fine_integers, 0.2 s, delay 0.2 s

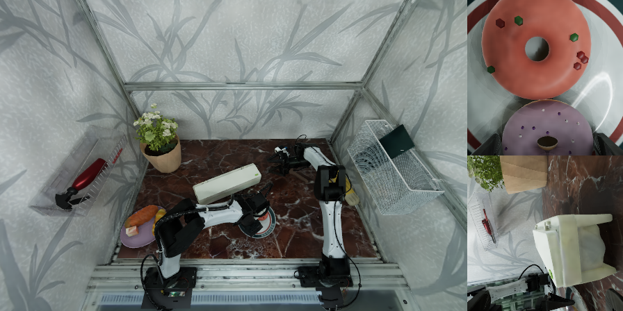R 472 -133 105, -4 98 -20, -1 -20 -98, 92. L 208 -19 21, 14 -20 -97, -81 -59 0, 75. Camera -108 53 898, 63 0 -77, -1 -100 0
47192,-13326,10465,-17688,-198,356,9231,20791,-1937,2115,26816,-13677,3254,7521

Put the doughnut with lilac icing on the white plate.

47192,-13324,10442,-17692,-198,368,9357,20248,-1042,10180,26818,-13690,3287,7538
